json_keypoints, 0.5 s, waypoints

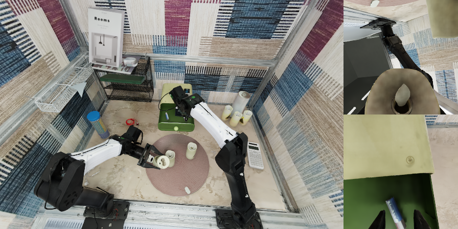R 463 -46 210, 60 -10 -79, -8 -99 6, 35. L 176 69 172, -26 -95 -17, 91 -30 28, 52. Camera -99 6 817, 66 3 -75, 7 -100 1
{"right": {"points": [390.1, -34.8, 304.7, 465.0, -18.9, 208.2, 460.4, -74.0, 211.4]}, "left": {"points": [208.1, 182.6, 192.6, 209.2, 57.7, 181.7, 143.6, 79.7, 161.6]}}

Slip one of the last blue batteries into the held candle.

{"right": {"points": [383.3, -34.5, 300.7, 452.9, -20.0, 200.2, 449.3, -74.1, 204.7]}, "left": {"points": [201.7, 178.3, 172.0, 177.3, 59.9, 165.5, 148.0, 70.3, 161.5]}}
